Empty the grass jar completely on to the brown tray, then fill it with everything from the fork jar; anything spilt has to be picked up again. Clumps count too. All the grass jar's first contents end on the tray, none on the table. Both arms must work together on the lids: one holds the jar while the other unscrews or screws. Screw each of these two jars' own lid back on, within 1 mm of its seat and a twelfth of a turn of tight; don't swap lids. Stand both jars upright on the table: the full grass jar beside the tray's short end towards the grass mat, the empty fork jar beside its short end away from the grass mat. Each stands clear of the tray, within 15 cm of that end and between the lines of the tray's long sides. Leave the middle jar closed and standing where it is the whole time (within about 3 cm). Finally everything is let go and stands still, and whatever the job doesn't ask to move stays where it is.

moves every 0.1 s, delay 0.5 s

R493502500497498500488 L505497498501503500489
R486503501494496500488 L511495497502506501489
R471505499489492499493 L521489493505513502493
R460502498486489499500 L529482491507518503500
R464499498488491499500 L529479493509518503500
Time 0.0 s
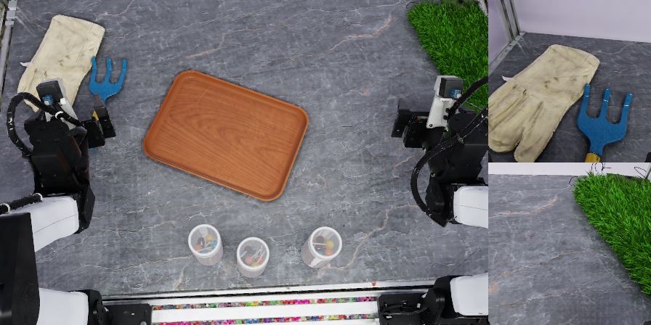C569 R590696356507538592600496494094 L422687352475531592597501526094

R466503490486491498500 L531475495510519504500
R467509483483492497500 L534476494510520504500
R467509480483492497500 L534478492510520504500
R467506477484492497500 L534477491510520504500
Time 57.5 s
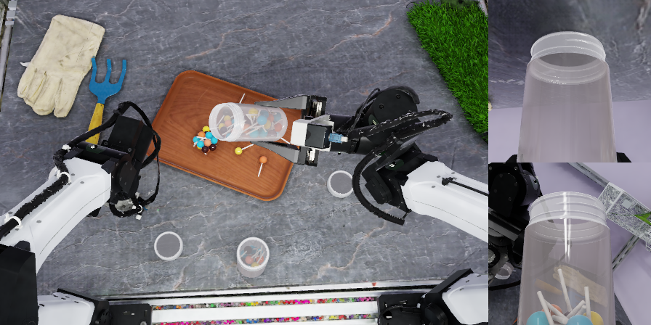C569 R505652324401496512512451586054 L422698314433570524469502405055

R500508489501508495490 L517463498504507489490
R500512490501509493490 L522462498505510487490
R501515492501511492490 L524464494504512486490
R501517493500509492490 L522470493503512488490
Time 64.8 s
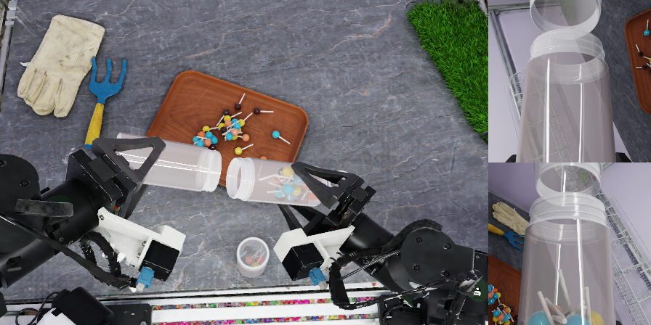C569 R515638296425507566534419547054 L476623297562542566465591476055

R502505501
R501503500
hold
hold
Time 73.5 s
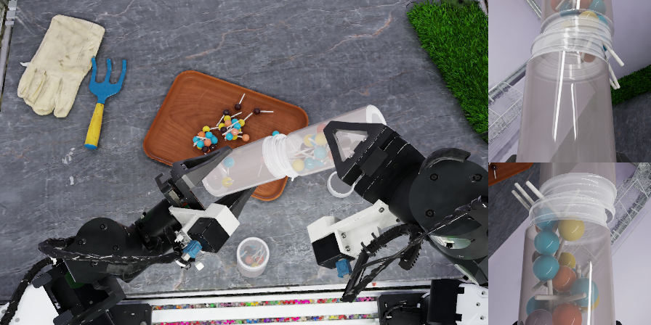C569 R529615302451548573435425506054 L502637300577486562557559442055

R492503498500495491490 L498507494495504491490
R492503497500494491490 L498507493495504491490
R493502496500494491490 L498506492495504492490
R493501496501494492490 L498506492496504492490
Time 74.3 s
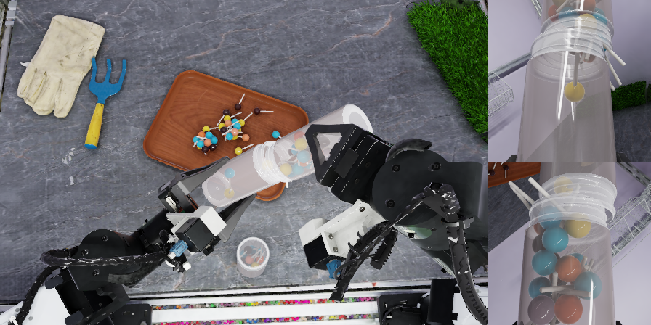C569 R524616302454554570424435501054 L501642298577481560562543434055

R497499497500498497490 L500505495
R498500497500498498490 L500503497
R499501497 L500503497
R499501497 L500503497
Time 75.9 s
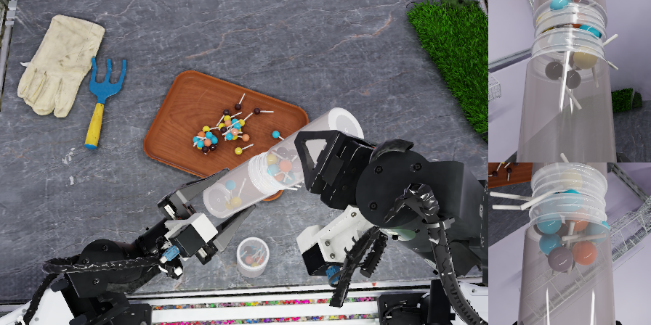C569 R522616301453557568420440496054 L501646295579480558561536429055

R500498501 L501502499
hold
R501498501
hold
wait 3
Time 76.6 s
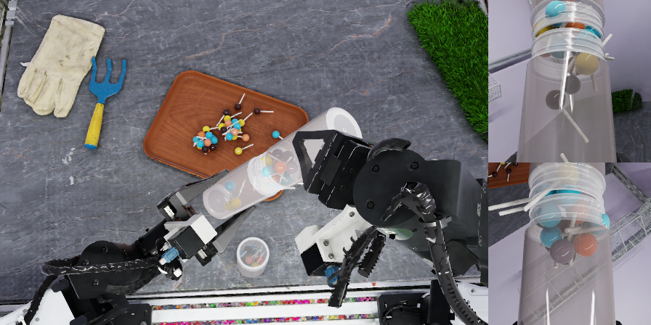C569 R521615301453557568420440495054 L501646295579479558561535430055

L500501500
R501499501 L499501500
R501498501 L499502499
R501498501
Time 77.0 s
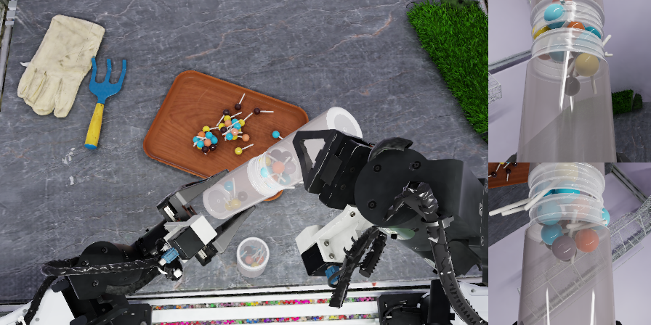C569 R521615301453557568420440495054 L501646295578478558562536430055

hold
hold
hold
hold
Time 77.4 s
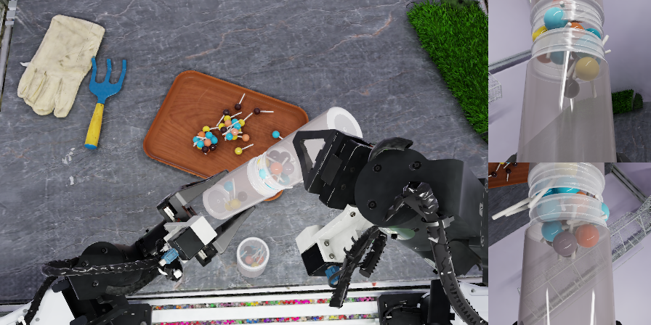C569 R522615301453557568420440495054 L501646295578479558562536430055

hold
hold
R501500500 L499501501
hold
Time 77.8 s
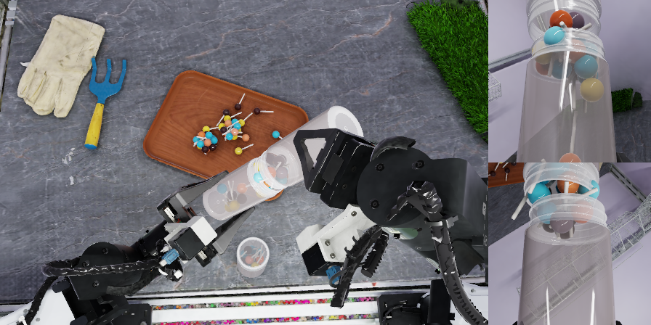C569 R522615301453556568421440495054 L501646295579479558562536430055

R502499500 L498501501
R502498500 L498502500
R502498500 L499503500
R502499501 L499503500
L500502501
hold
L500502501
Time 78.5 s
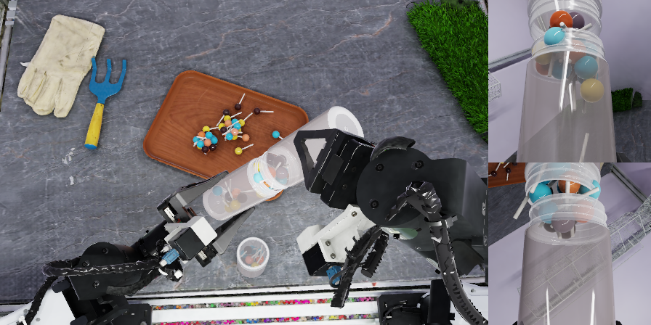C569 R522615301453557568420440495054 L501647295579479558562536430055

L500502500
L501502500
L501502500
L501502500
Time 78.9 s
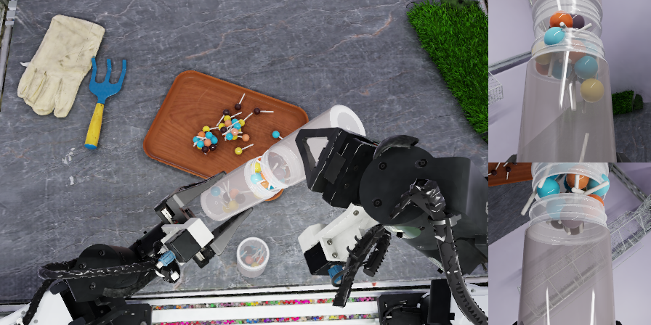C569 R522614301453557568420440495054 L500646294578478558562536430055

L501502500
hold
hold
hold
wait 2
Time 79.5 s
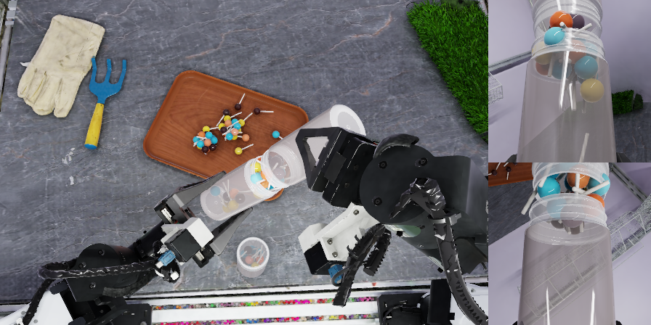C569 R522614301453557568420440495054 L500646295578478558562536430055

hold
hold
hold
hold
hold
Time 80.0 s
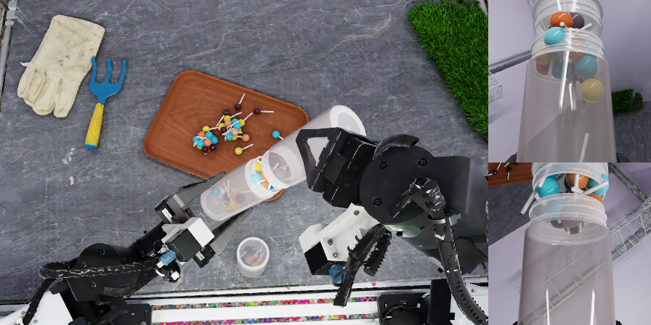C569 R522614301453557568420440495054 L500647295579479558562536430055

R498500500 L501499501
R497500500 L502499501
R496499500 L503499501
R495499500 L502497500
R494498500 L502494499
R494498500 L501492498502500497490
R494498500 L500491499502500496490
R495497500 L499490499502500496490
R495497500 L499490499502500496490
R495497500 L498491499502500496490
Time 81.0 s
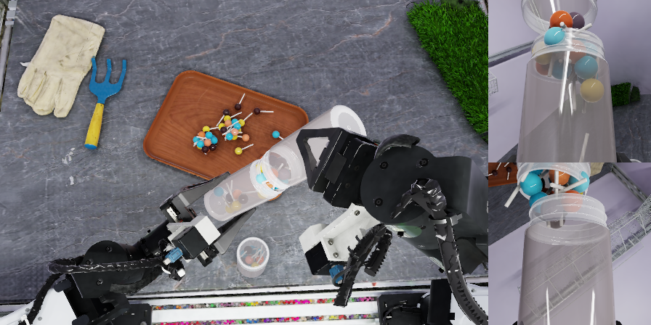C569 R522614301453557568420440495054 L501649295579482558560536429055

R495498500 L498491499502500497490
R496499500 L499493499501500497490
R498501500 L499495498
R498501499 L500495498
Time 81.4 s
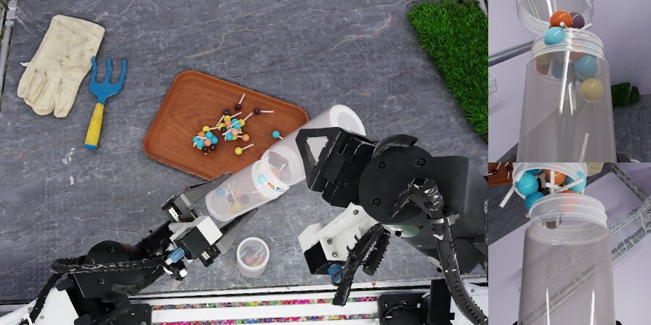C569 R522614301453557568420440495054 L502649295579482558560536429055

R499501499 L500496498
hold
hold
hold
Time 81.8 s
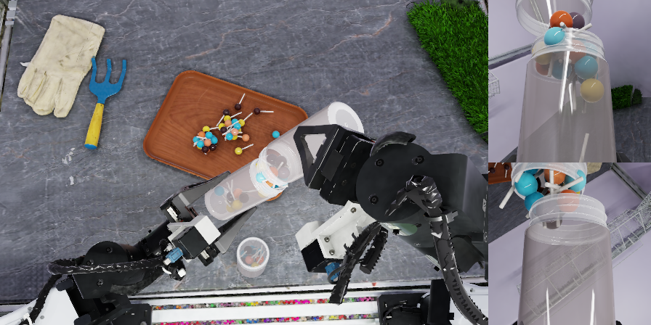C569 R521614302454556568420440495054 L501648295578480559562536430055

R499500499
R498501499 L502500500
R497501499 L503500500
R497501499 L503499500
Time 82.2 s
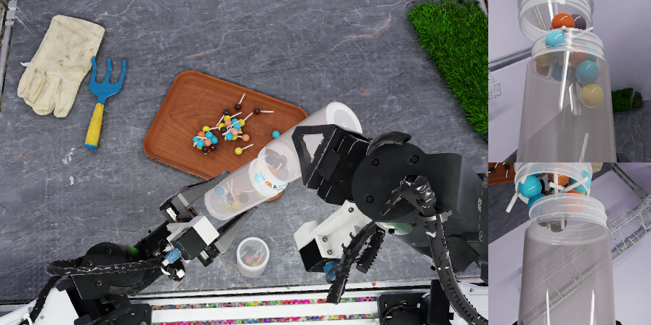C569 R521614302454557568420440496054 L501647295578479558562535430055

R496502499 L503497500
R496502499 L503496500
R496502500 L504497501
R495502500 L504497501
R495502500 L503498502
R495502500 L503498502
R495502500 L502498501
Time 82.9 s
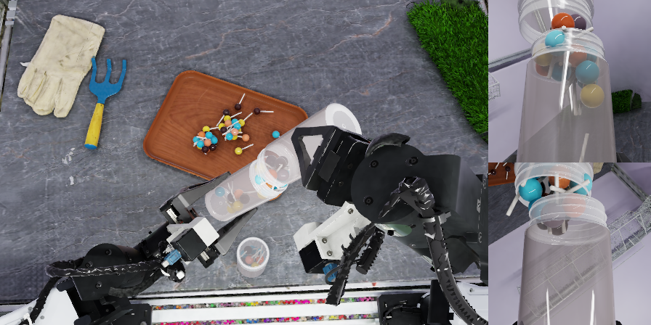C569 R521614301454557568420440496054 L502647295578478558562535430055

R495502500 L502498501
R495502500 L502498501
R495502500 L502499501
R496501500
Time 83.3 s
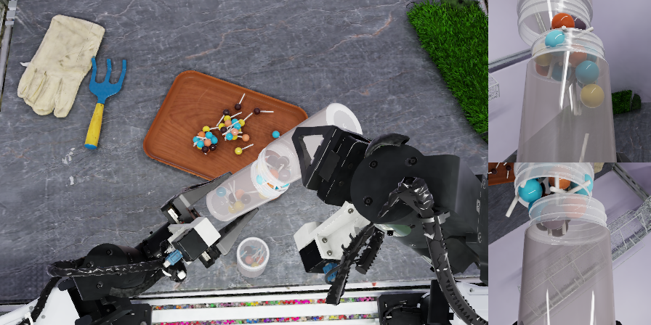C569 R521614301454557568420440496054 L502647295578478558562535430055

L501504500
L500504500
L500504500
L501504500
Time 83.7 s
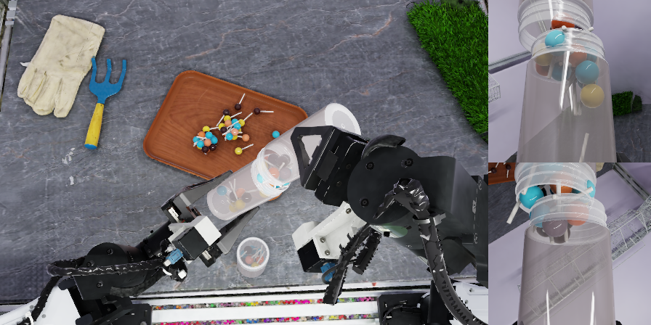C569 R520615301454557568420441496054 L502645295578477558562534430055

L501504500
L501504500
L501504500
L500504500
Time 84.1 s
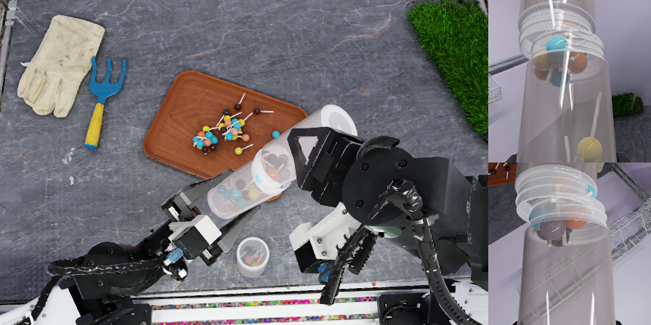C569 R520615302454557569420441496054 L502645295578477558563534430055

L500504500
L501504499
L501504499
L501504499
L500503500
L500503499
L500503499
L501503499
L500503499
L500503500
R502499499 L498502500
R504499499 L497502500
R505500499 L496501500
R507500499 L496501500
R508500499 L495501501
R509500500 L495500501
R509499500 L496500502
R509499501 L497500502
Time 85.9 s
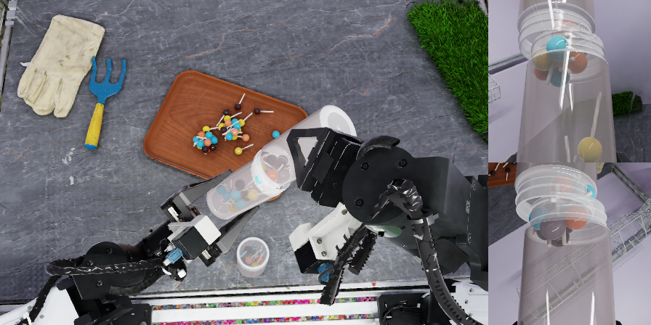C569 R520615301453557568420440495054 L502645295579478558562535429055

R510499501501502498490 L497500503
R509499501501502498490 L497500503
R510499501501502498490 L497500503
R509499501501502498490 L497500503
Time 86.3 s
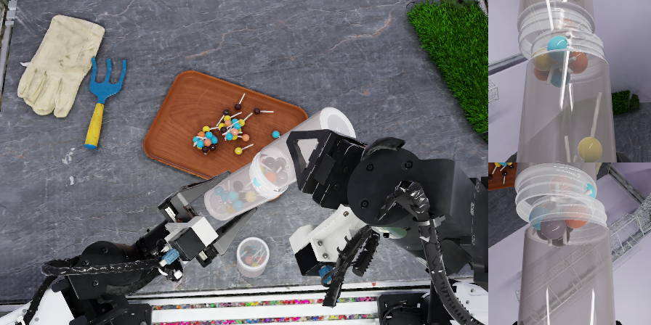C569 R520616301452556567421439495054 L501645294580479557560536429055

R509499501501502498490 L497500503
R508500501 L498500502
R507501501 L498499502
R506502501501501497490 L498495502501498498490
R504503501501501497490 L498490501502499496490
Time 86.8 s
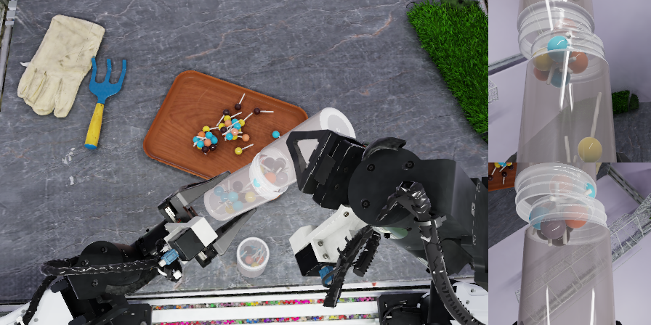C569 R520615301452556567421439495054 L501645294580479556560536429055

R504503501501501497490 L498490501502499496490
R503503501500501497490 L498490500502499496490
R502503501 L499492500501499497490
R501502501 L499494500
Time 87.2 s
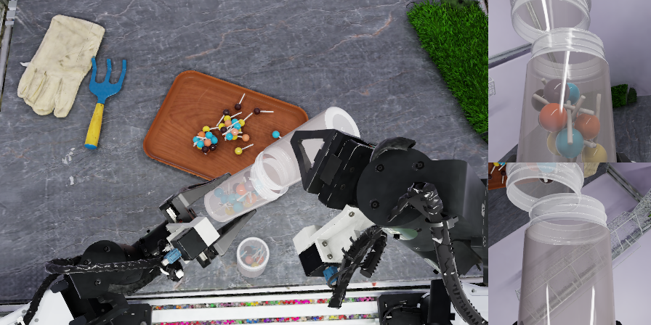C569 R521615301451556567422438495054 L501648295580482557559536428055

L500496500
L500497500
L501497499
L501498499
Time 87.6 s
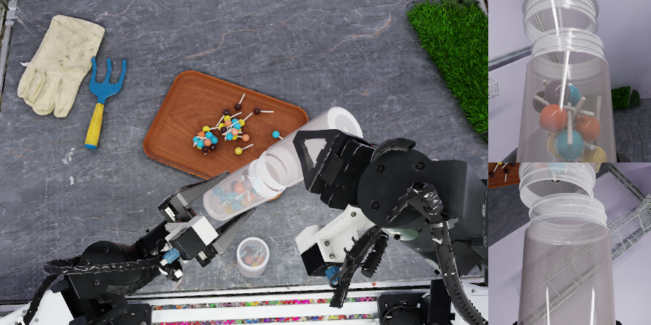C569 R522615301453557568421439495054 L501646295579480558561536429055

L500498500
R498501500 L501498499
L501498499
L501498499
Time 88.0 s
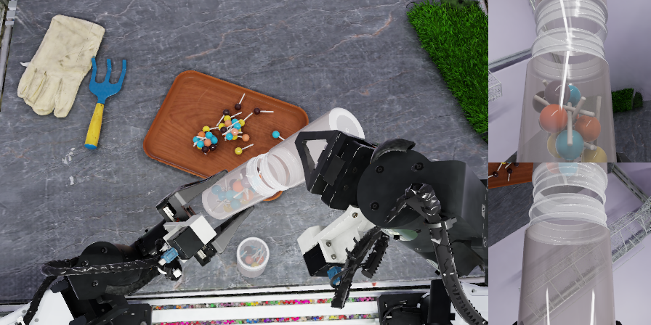C569 R522615301453557568420440495054 L500646295578479558562535430055

L500498500
L500498500
R503496500
R507491501
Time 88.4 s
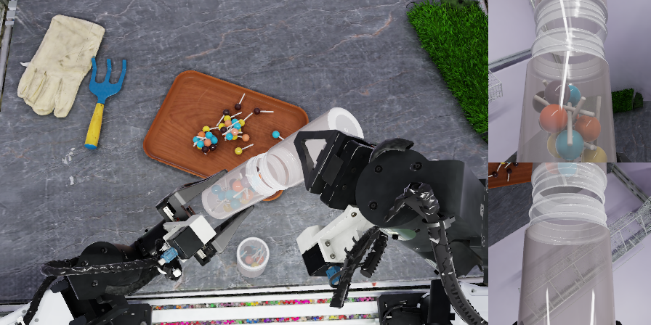C569 R522615301453557568420440496054 L500646295578479558562535430055

R518488504500501499490 L502501504501502501490
R529489507500503497490 L503502508501503502490
R537502509499506494490 L506504513501506503490
R541514508498507492490 L509502515502509503490
R543521507497507491490 L510500513503511503490
R541529508496509489490 L512497511504513502490
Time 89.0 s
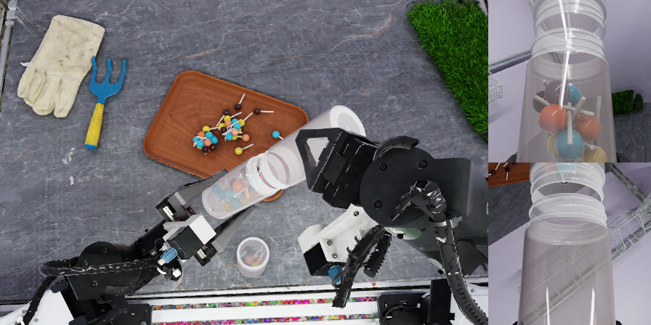C569 R523612301453556568421439496054 L501645295579478558562535430055

R537533508496509489490 L512496508504514502490
R533538508495510489490 L511495508505514501490
R523528505496507491490 L508494502505511500490
R520528505497508492490 L508496503504511501490
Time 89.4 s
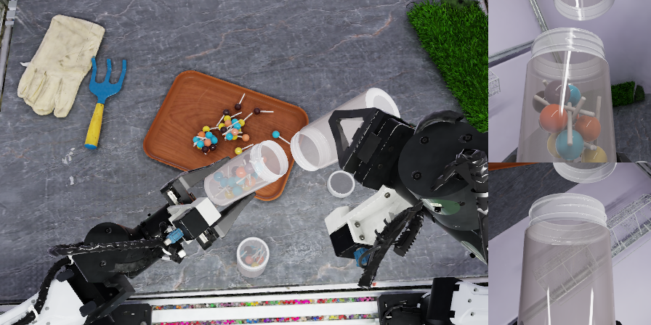C569 R535613306463558572418443503054 L502649303581484557558538428055

R520532506497509492490 L508498506504511502490
R524542509496513490490 L508499513504510503490
R518529507498510494490 L506501508503508502490
R516527507499510495490 L506502506504509503490
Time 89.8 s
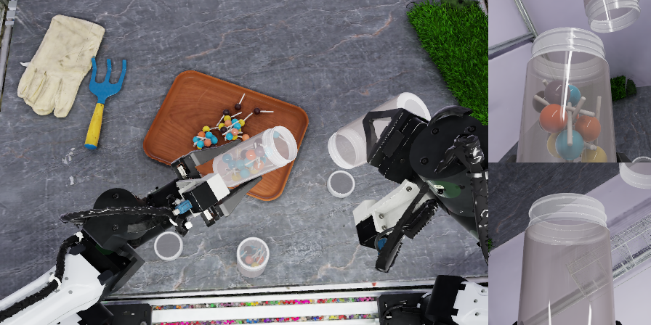C569 R545622309477564573413452515054 L505650309586488549550540423055

R517530508499511495490 L507502507504509503490
R521539509498513493490 L508504514504510504490
R516530507499511495490 L506504509504508503490
R517528507500511495490 L505505508504508504490
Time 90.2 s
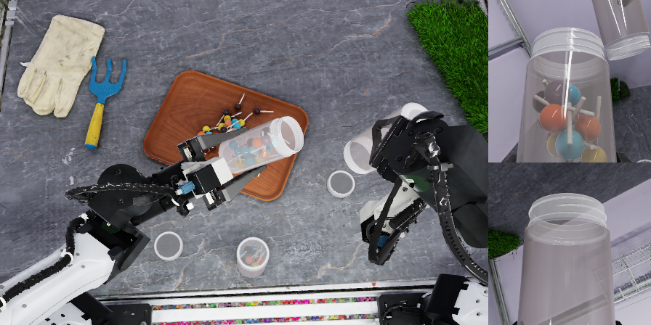C569 R551633311491569572410463524054 L507650313590489542543541419055

R520529507500512495490 L505505508504509504490
R526537508499513492490 L507506513504509504490
R521528505499510494490 L505509510502507504490
R522527505499510494490 L503511505501506504490
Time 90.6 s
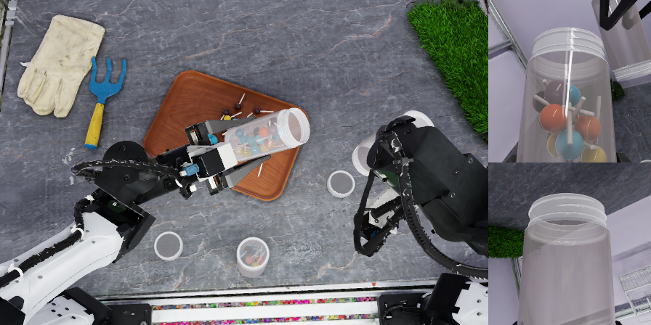C569 R556643313504571570411471534054 L509650318593491536536543417055

R524528506500511494490 L502509503501505504490
R530537506498513491490 L502509506500505504490
R523528503499510493490 L502511505499503504490
R521527504499510493490 L500513503498502504490
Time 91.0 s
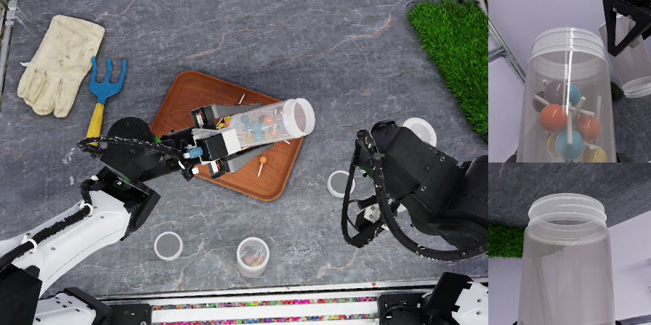C569 R562653315516572568413478544054 L511650322595492529529546416055

R522531506499511492490 L500513500498502503490
R528540506497513490490 L499512500498501503490
R523532503497510491490 L499512501498501503490
R521530503498510492490 L499511501498500502490
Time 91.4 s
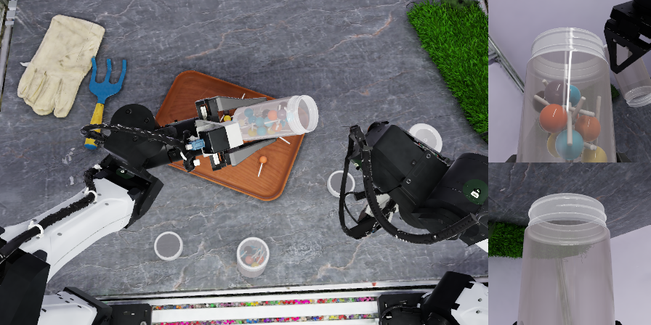C569 R569662317528571564417485554054 L512649323597492524525549417055

R521531503499510492490 L499510501
R525538502498512490490 L499508501
R522540500498510491490 L499506500
R517535499499507493490 L499504499
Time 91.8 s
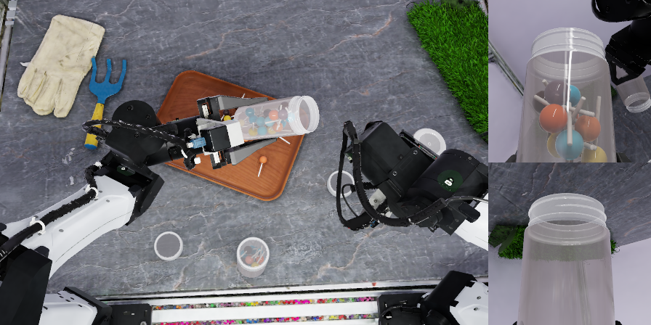C569 R575672320541570558423492563054 L512649323597493523524549416055

R512525499500504496490 L500504499
R509521499501503497490 L500504499
R507519498501502497490 L500503499
R507520496499501497490 L500503499
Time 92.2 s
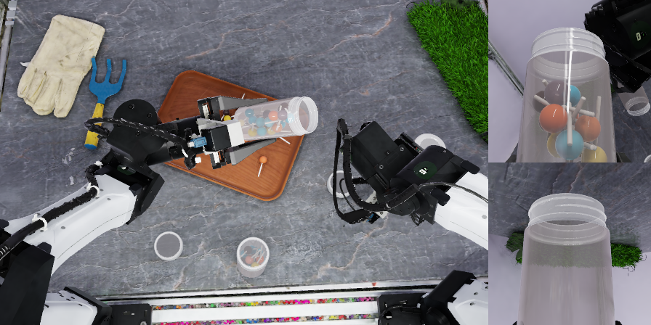C569 R580682321551568552429499571054 L512651324597494523523549416055

R507516495498501497490
R507513495499501497490
R507513494498501497490
R508515493497501496490
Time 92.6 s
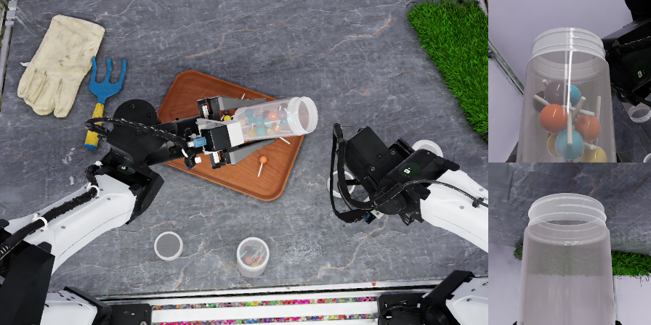C569 R581689322553567552431498573054 L512652324597495523523548416055

R508515493497501496490
R508514493497501496490
R508512492498501497490
R508509492498501497490
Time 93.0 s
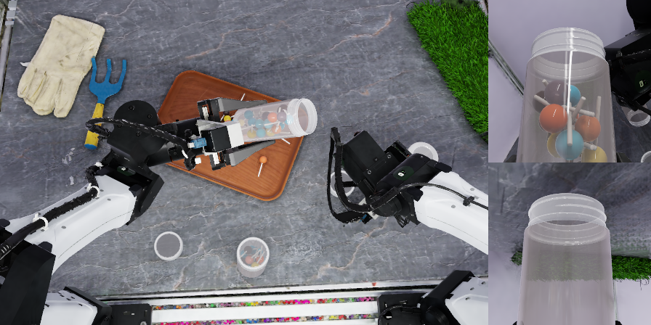C569 R581692323553567553431497573054 L512652323597495524523548415055

R509507492497501497490
R508506492497501496529
R509506492497501496529
R508505493497501496526
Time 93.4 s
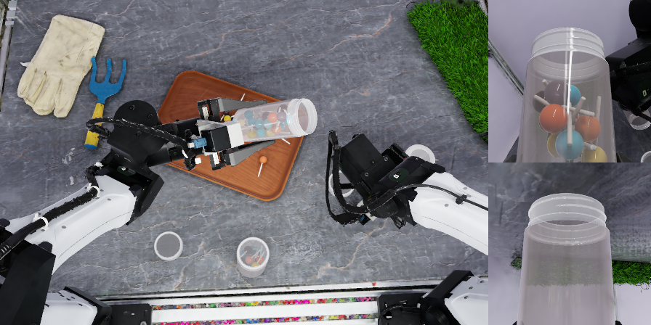C569 R581695323553567553431497573054 L512652323597495524523548415055

R506503494497501497500
R504501497
R502501497
hold
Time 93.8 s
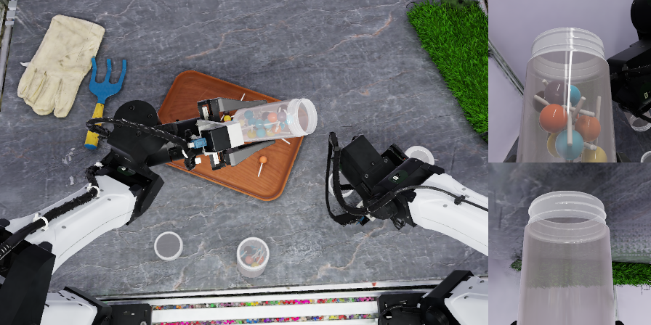C569 R581696322554566552432498573081 L512652323597495524523548415055

hold
hold
hold
hold
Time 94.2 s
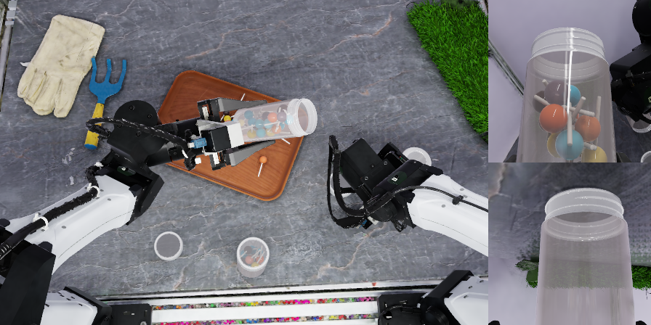C569 R583696321556566551432501573082 L512652323597495524523548415055

R494494497
R490489493
R481480486500500502500
R474474481499500503500
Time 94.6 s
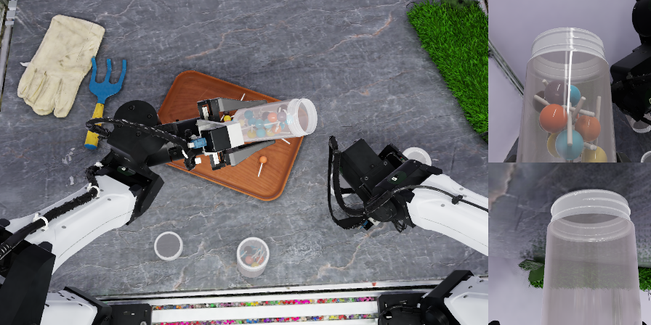C569 R583697321556566550432502574082 L512652323597495524523548415055

R480478482499501503500
R486490482493502507500
R491502481488503511500
R485508487484502517500
R480510493483501521500
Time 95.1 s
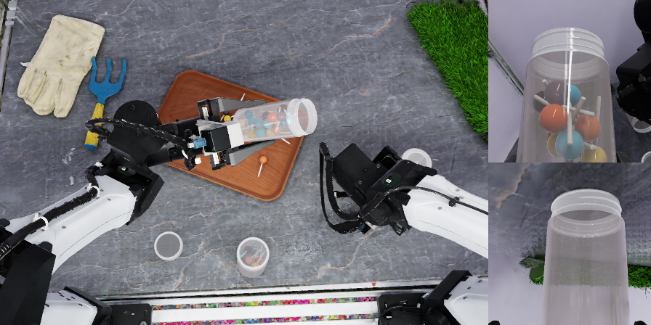C569 R578692318555566551431501572082 L512652323597495524523548415055

R475511501482501524500
R471512505481499525500
R466514509481497526500
R463516509481496526500
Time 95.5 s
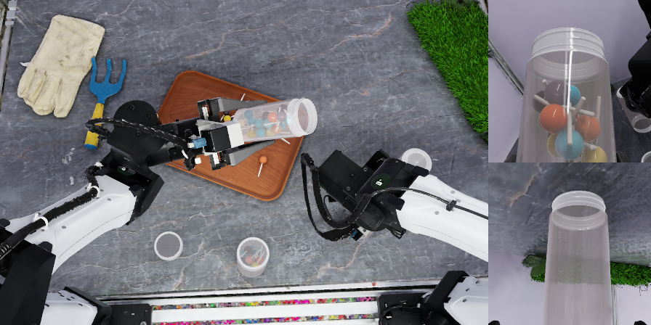C569 R575691314552572546432502573082 L512652323597495524523548415055

R461515507481496526500
R461512506483496525500
R467508504488496521500
R470506503490496519500
